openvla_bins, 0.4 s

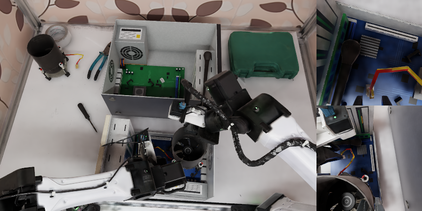R 84 62 697, -55 25 80, 19 -89 41, 9. L -22 181 787, 3 -5 100, 98 -18 -4, 20. Camera 857, -2 -41 -91

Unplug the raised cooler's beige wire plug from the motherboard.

128 129 128 127 128 128 0 129 128 128 128 128 129 53
